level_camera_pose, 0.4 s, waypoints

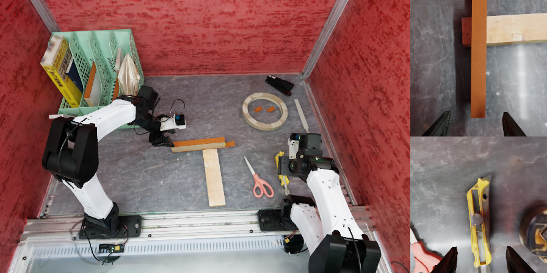R 318 775 357, 4 91 41, 100 -1 -7, 50. L -122 750 464, 53 85 2, 6 -1 -100, 55. Camera 848, 1 85 53, 100 -1 0
R580694339504591541600499493050 L470687366553585502506499400055

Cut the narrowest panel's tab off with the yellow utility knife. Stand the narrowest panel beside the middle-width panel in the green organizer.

R580705339503591540600499494050 L475696366553585502506499400054
